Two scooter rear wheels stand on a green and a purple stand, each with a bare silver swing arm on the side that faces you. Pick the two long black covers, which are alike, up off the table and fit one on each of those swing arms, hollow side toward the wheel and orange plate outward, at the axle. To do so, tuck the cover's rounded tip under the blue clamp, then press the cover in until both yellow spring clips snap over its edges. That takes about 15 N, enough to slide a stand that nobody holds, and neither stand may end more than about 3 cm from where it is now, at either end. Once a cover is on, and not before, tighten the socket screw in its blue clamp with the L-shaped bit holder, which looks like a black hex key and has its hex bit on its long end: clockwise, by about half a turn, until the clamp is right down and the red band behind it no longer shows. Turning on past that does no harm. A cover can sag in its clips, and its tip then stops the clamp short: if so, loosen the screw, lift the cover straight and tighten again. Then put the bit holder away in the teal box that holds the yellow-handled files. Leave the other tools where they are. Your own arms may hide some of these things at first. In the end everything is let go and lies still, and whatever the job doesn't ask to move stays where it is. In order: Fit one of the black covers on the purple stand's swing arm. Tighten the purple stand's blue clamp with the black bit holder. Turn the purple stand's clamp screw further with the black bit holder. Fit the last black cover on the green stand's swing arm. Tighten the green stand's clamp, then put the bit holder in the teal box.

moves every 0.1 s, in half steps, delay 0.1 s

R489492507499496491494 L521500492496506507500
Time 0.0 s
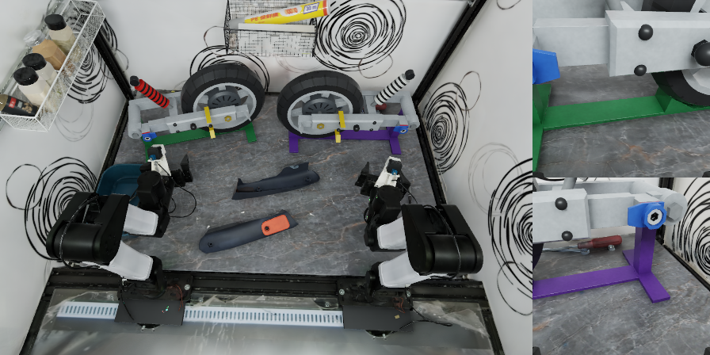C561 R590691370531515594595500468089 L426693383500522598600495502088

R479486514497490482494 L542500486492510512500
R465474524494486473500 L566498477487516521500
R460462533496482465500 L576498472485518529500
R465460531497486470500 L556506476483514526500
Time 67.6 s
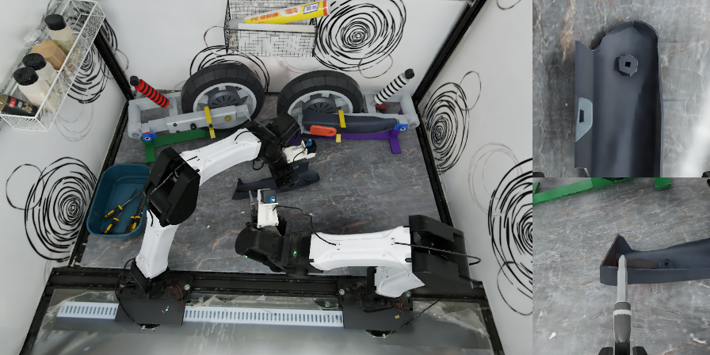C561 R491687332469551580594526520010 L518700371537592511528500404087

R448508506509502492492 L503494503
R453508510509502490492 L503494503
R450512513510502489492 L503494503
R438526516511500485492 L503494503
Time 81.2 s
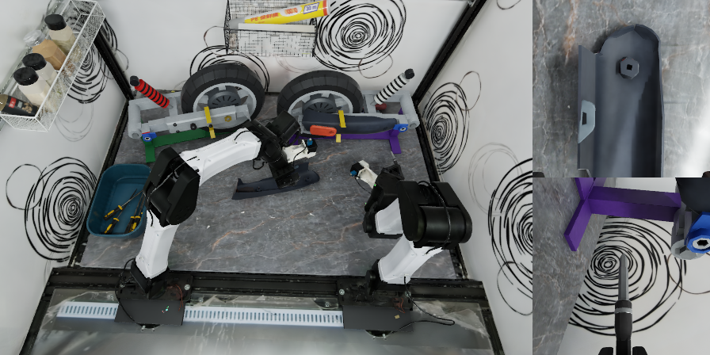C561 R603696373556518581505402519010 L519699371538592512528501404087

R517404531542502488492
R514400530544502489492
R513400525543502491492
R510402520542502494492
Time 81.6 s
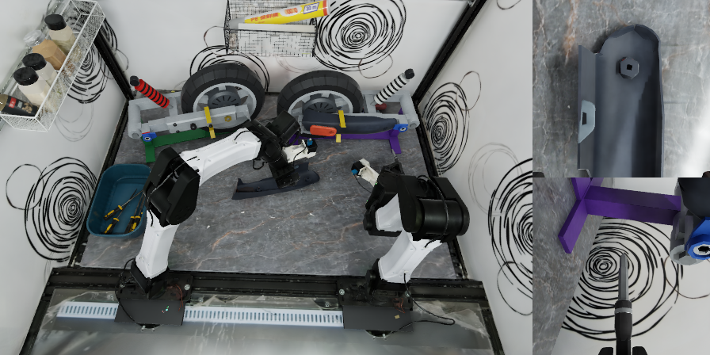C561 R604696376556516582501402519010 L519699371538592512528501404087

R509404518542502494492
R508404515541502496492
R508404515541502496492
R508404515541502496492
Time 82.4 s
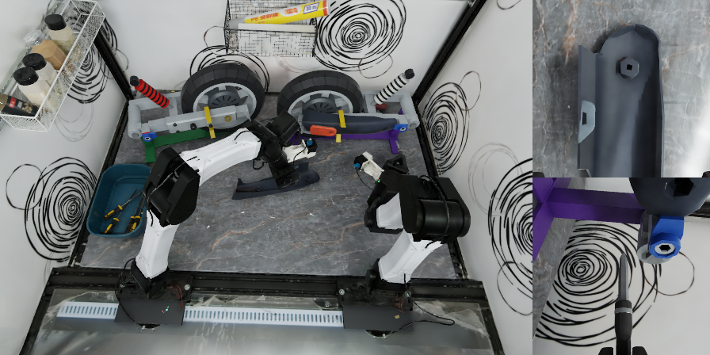C561 R605689378556507583500400508010 L519699371538592512528501404087

R502470501515502499492
R500482500509500499492
R501492498
hold
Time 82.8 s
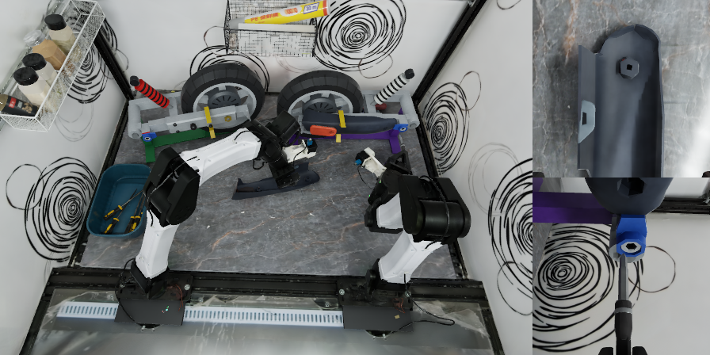C561 R605684378556500583499400501010 L519699371538592512528501404087

hold
R501506498
R501506498
R501506498
R500506500
R500506500
R500506500
R500506500
R498506499
R498506499
R500504500
R501504503
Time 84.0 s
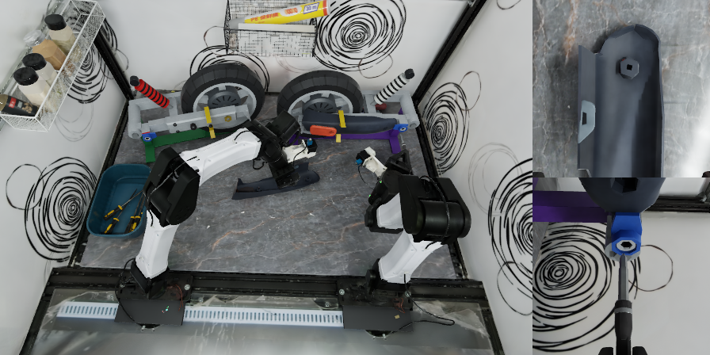C561 R605683378556499583499400500010 L519699371538592512528501404087

R504500508
R509496511
R512492516501502498492
R507488517
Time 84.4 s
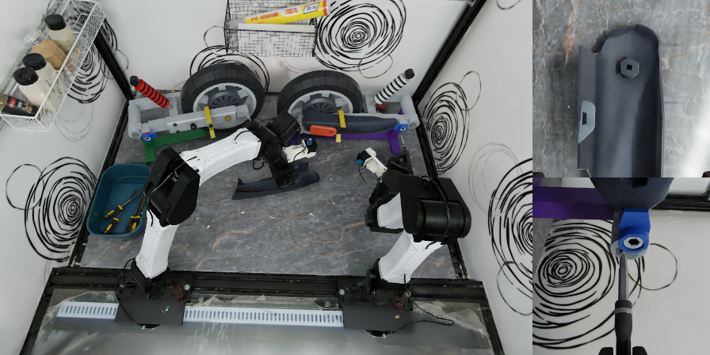C561 R606684378557501582499400502010 L519699371538592512528501404087

R505490518
R505494516
R504496514
R503498511
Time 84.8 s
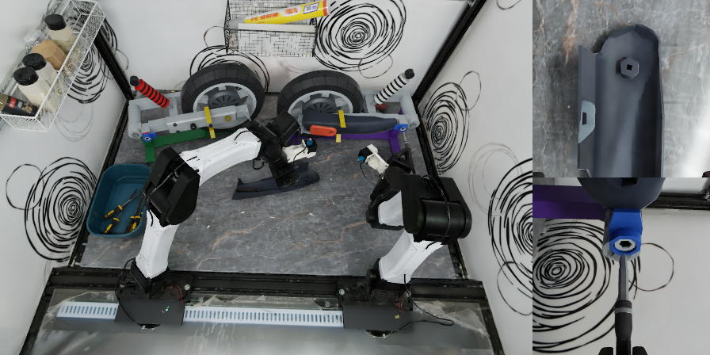C561 R607683380558499582498400501010 L519699371538592512528501404087

R499500510
R499500508
R499498508
R499498508
R499500508
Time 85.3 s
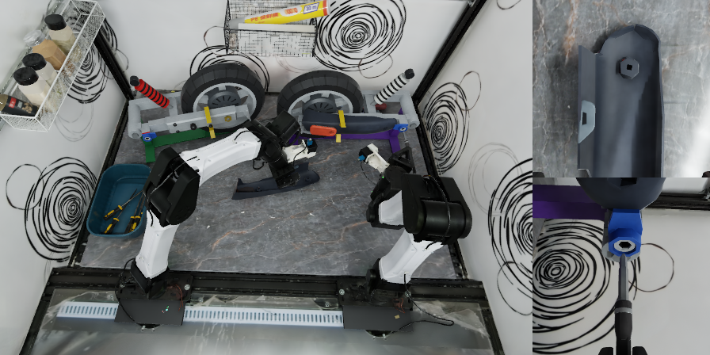C561 R608683381557499582498400501010 L519699371538592512528501404087

R499502504
R499506502
R500506500
hold
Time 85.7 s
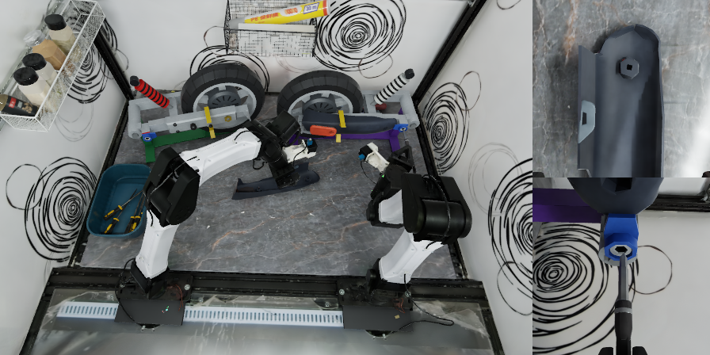C561 R607682381557499582498400500010 L519699371538592512528501404087

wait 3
R502498501
R501498503
R501498504498500499492
R501498509
R501498509
R499498508
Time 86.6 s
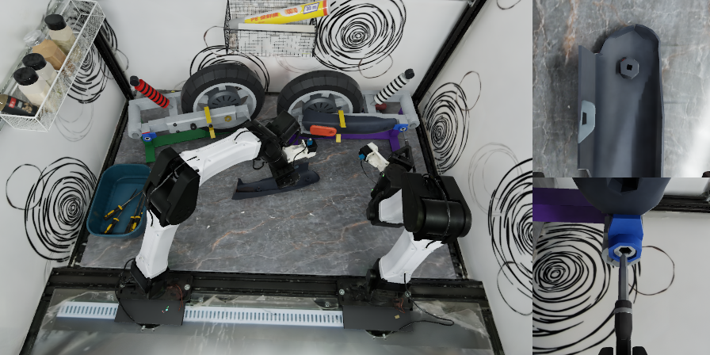C561 R608683382557500582498400501010 L519699371538592512528501404087

R500500506
R499502504
hold
hold
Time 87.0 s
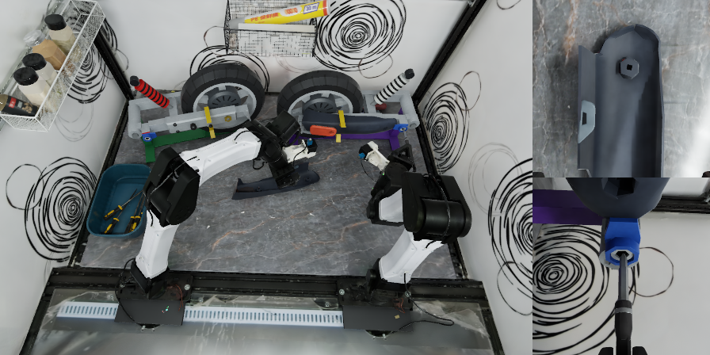C561 R608682383557500582498400501010 L519699371538592512528501404087

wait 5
R499500502501500503492
R501500504502500507492
R500500506500500513492
R501500509501500517492
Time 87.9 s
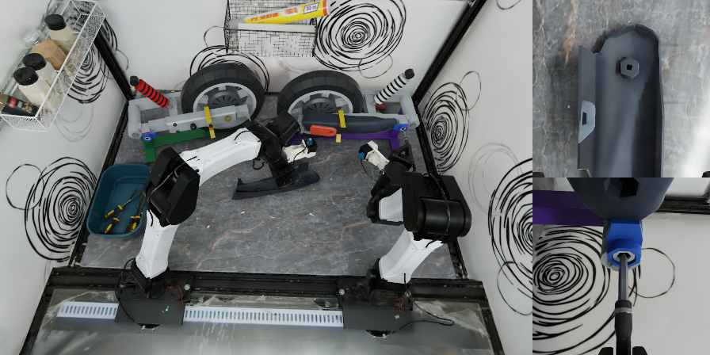C561 R608683383557500582498400502010 L519699371538592512528501404087

R499500508500500519492
R501500509500500521492
R500500506501500517492
R501502504500500513492
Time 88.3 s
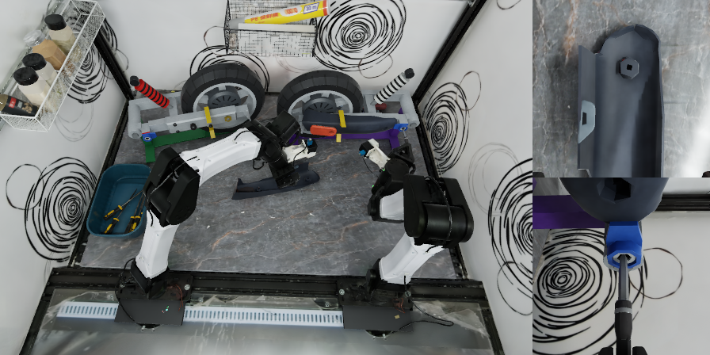C561 R608683384557504582505400501010 L519699371538592512528501404087

R501502504499500508492
R501500504
R501500504
R499500504
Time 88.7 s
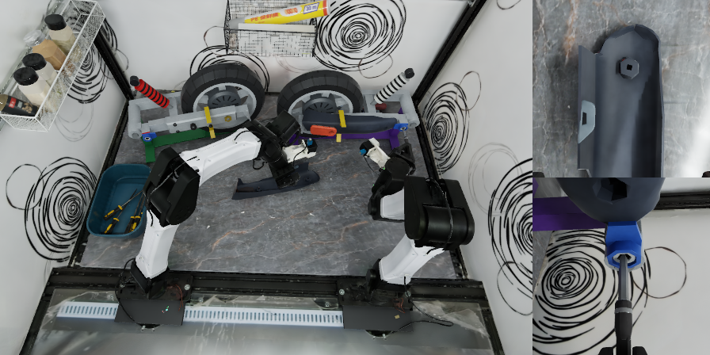C561 R608683384557505582508400501010 L519699371538592512528501404087

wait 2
R501500504500500500492
R500500506499500496492
R501500509499500491492
R501498509498498487492
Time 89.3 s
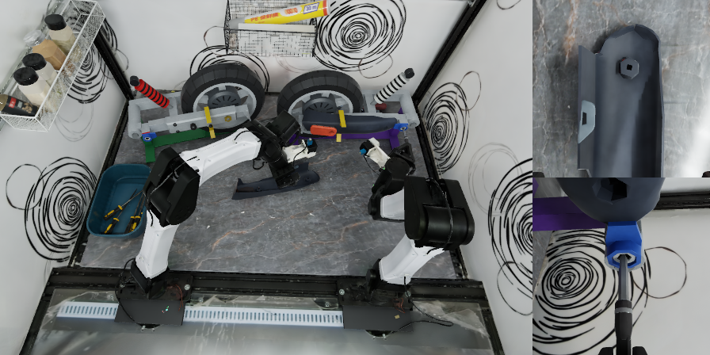C561 R608683384557505582507400501010 L519699371538592512528501404087

R501498509499500483492
R499498508498498480492
R498498508499498485492
R498498506499498491492
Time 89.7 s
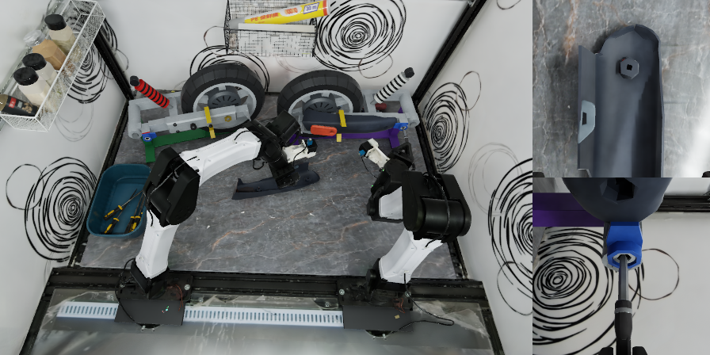C561 R608683385557501582500400501010 L519699371538592512528501404087

R498498506
R498498506
R498498506
R498498506
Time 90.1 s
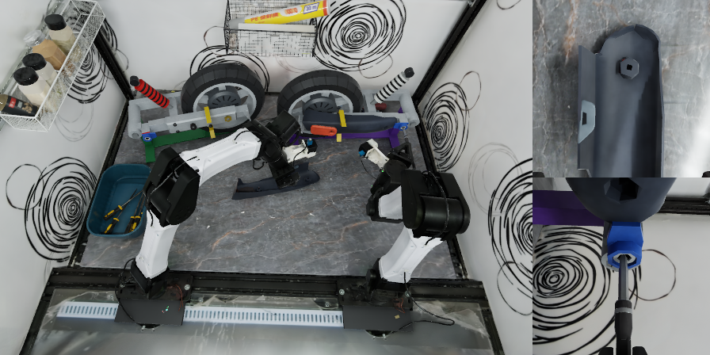C561 R608683385557500582498400501010 L519699371538592512528501404087

R498498506
R498498506
R498500506499498502492
R500500506500496506492
R502500507500496513492
R501500509501496517492
R503500505500496519492
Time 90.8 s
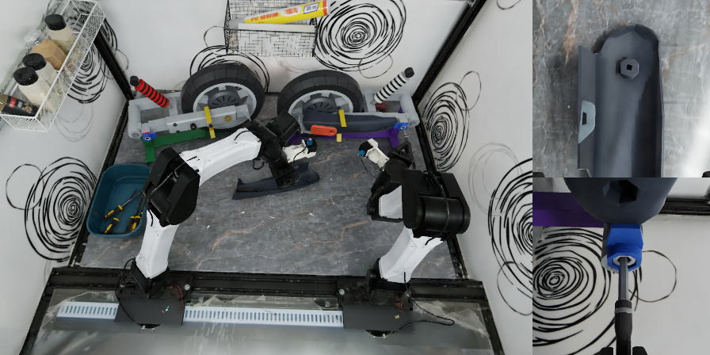C561 R608683386557501582500400501010 L519699371538592512528501404087

R502500501500498521492
R500500500499498516492
R500500500500500513492
R500500500499500508492
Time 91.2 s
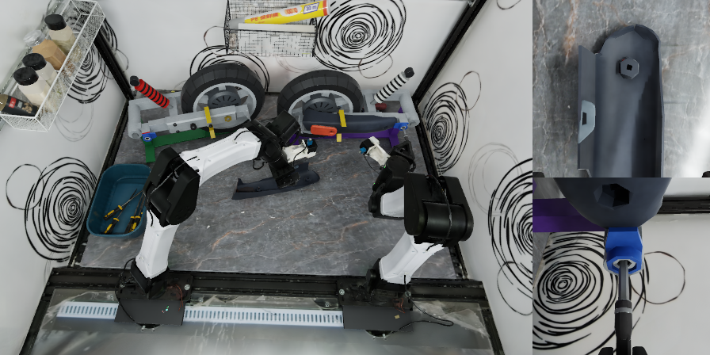C561 R608683386556505583506400502010 L519699371538592512528501404087

R500500500500500506492
R500500500500500506492
R502500501499498516492
R502500501500498525492
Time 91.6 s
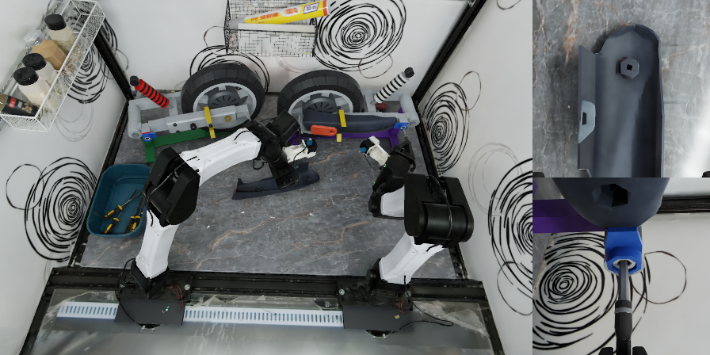C561 R608683386556505583507400501010 L519699371538592512528501404087

R501500503499498535492
R501502503500500544492
R501502503501500549492
R501502504502500553492
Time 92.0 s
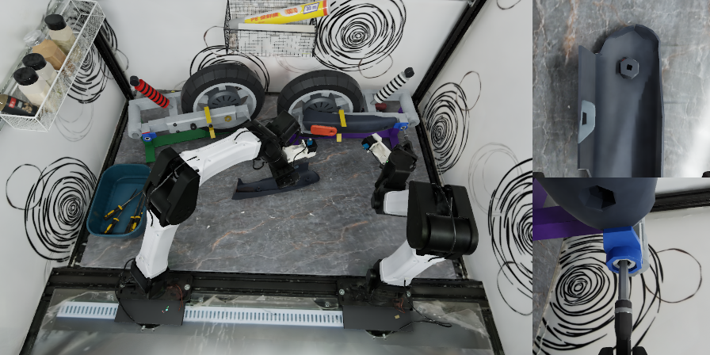C561 R609682386555514583521402502010 L519699371538592512528501404087

R499502502501500549492
R499504502502500547492
R500504500502500534492
R498504499501500523492
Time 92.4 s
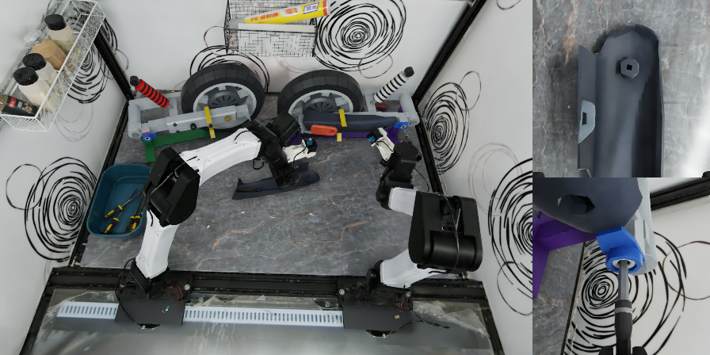C561 R609682387551524582540409502010 L519699371538592512528501404087

R499504497501500515492
R499502497501500511492
R499502497501500509492
R499502497500500506492
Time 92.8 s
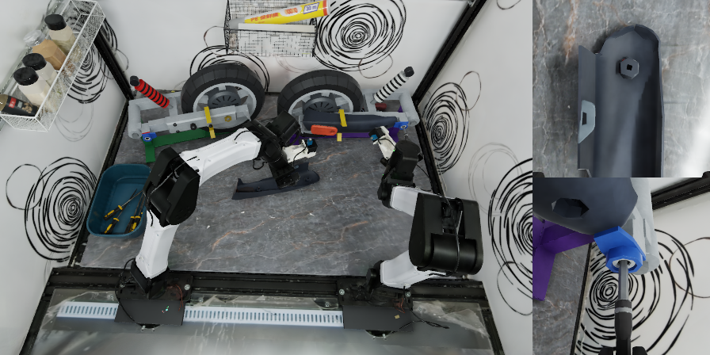C561 R609682387550526582545411501010 L519699371538592512528501404087

R499502497500498506492
R499502497500500506492
R499502497499500516492
R499502497500500525492
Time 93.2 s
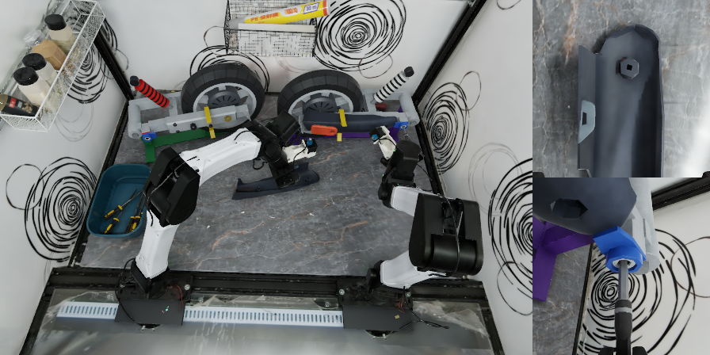C561 R609682387550527582547412501010 L519699371538592512528501404087

R499502497499500535492
R499502497500500544492
R498502499500500546492
R498504499500500546492
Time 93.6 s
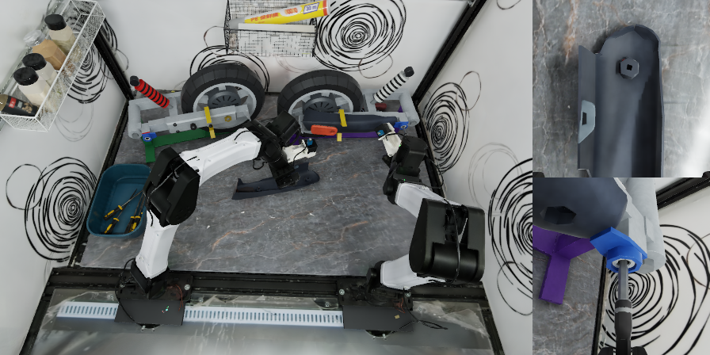C561 R609682387544536582561421501010 L519699371538592512528501404087

R499504497501500536492
R497504497500500527492
R497504489500502513492
R498504480499502502492
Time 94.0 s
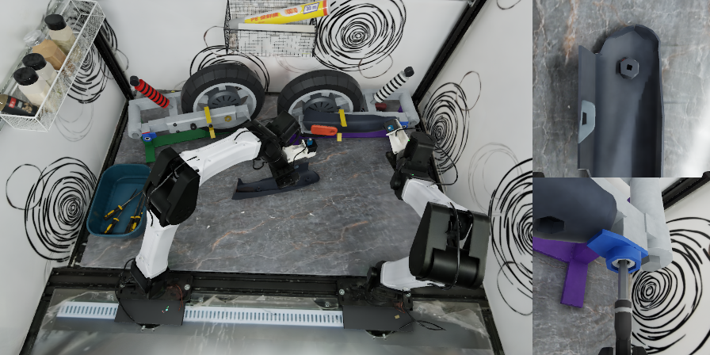C561 R609682387537543582574433501010 L519699371538592512528501404087

R491500463500500494492
R481498448500500487492
R456492440501496490492
R440484445502494494492
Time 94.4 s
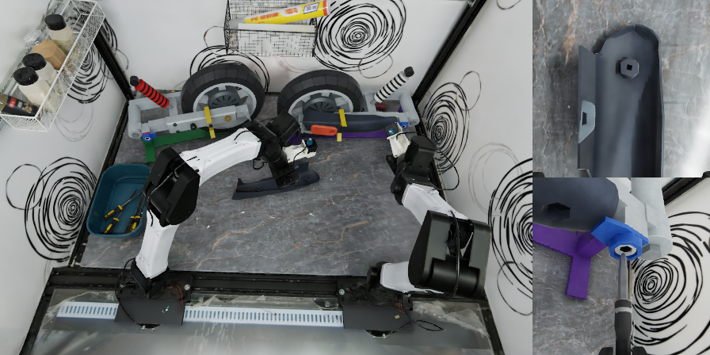C561 R607682382537543582574433501010 L519699371538592512528501404087

R446482459501496496492
R446484459501498503492
R444490459498500506492
R433494453497500510492
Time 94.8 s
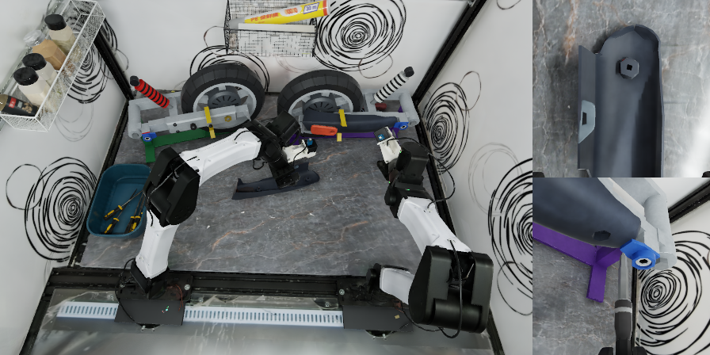C561 R596677377531541586574433505010 L519699371538592512528501404087

R453500462498502508492
R457504459497504510492
R453504458497504510492
R439498453499502510492
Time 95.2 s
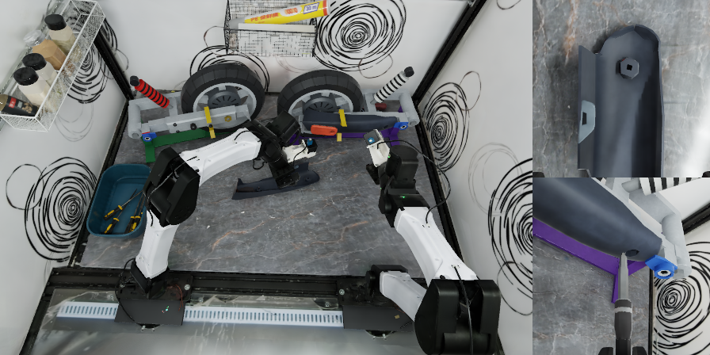C561 R585674372524542587578438508010 L519699371538592512528501404087

R458498461499504508492
R464500461499506508492
R458498459499504508492
R443488454503502511492
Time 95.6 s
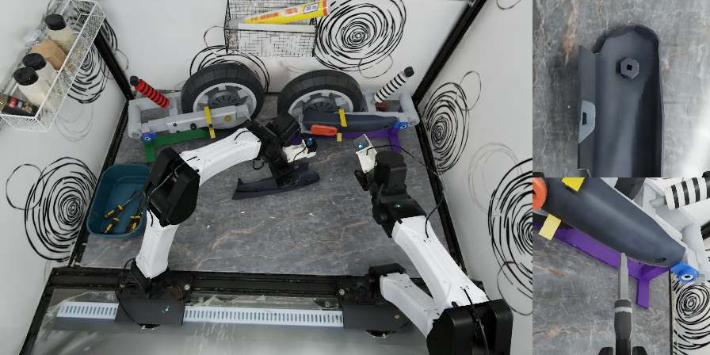C561 R574672367517544588581443513010 L519699371538592512528501404087

R461486464504504508492
R467484464505506510492
R464480463505506510492
R448470458508504513492
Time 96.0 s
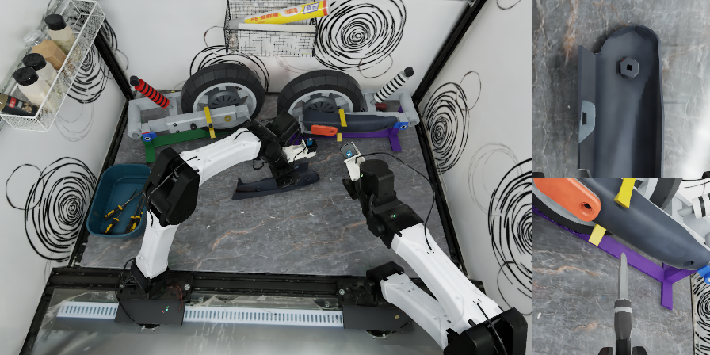C561 R564672361510546588584448518010 L519699371538592512528501404087

R466470470509506511492
R470474469509508511492
R467478466507508511492
R448474458508504513492
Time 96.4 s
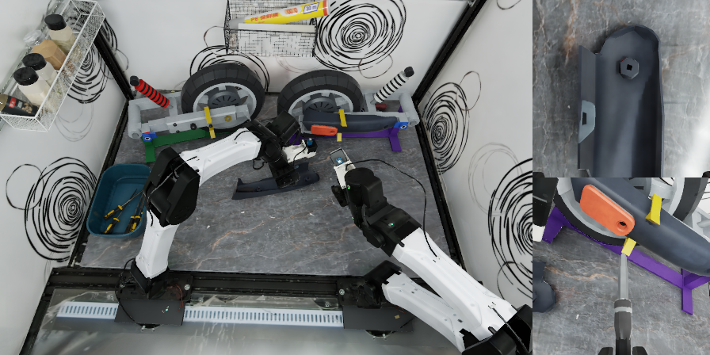C561 R554669355502546589586454522010 L519699371538592512528501404087

R467474471509508511492
R471478474508510513492
R467484473508510513492
R446484464508506513492
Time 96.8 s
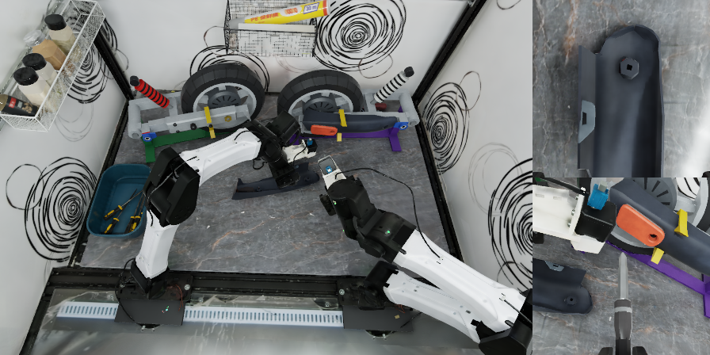C561 R544667348494545589588460526010 L519699371538592512528501404087

R464482476509508511492
R467488479509512511492
R463494478508512513492
R445492470510508516492
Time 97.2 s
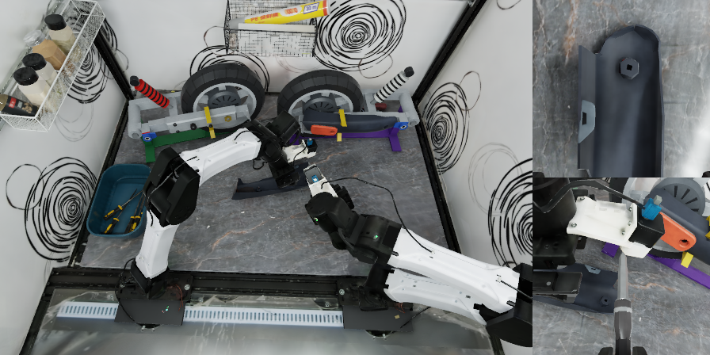C561 R533668342488546588588464530010 L519699371538592512528501404087

R462488481510510514492
R464492488508512513492
R457496488508512513492
R440504483508510515492
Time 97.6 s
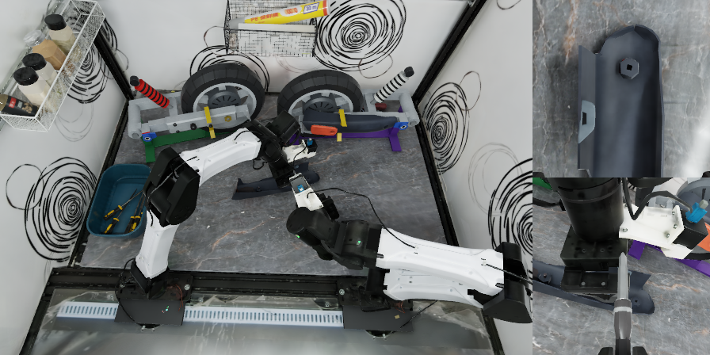C561 R523669337484546587590470532010 L519699371538592512528501404087

R456500486509508511492
R456502492508510513492
R449502496508512515492
R430508494507510517492
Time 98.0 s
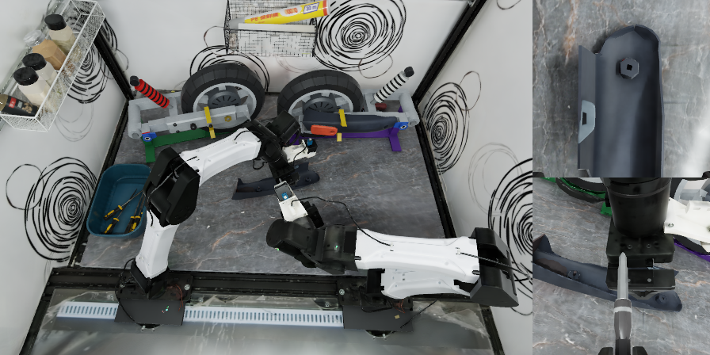C561 R514673334482548586590474534010 L519699371538592512528501404087

R448504498508510515492
R449506501508510515492
R444508503508510515492
R428518502506510514492
